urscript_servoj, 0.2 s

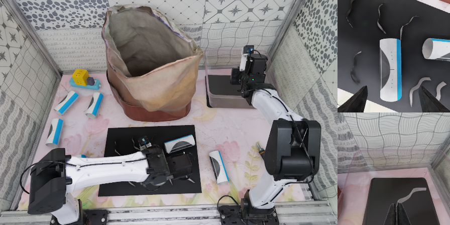R joints -3 99 73 -2 2 0, 524 -336 211, 87 -8 -49, -8 -100 2, 2. L joints -75 101 73 -64 -30 -97, 165 31 101, 44 16 -88, 37 -93 2, 74. Camera -88 -40 850, 54 1 -84, -3 -100 -3
servoj([-0.0573, 1.7352, 1.2783, -0.0301, 0.0367, -0.0042]) # right
rq_move(249) # right
servoj([-1.3097, 1.7606, 1.2806, -1.1184, -0.5247, -1.6855]) # left
rq_move(41) # left

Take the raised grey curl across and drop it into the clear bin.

servoj([-0.0567, 1.7416, 1.2749, -0.0214, 0.0440, 0.0190]) # right
rq_move(252) # right
servoj([-1.3128, 1.7789, 1.2790, -1.1384, -0.5532, -1.6919]) # left
rq_move(38) # left
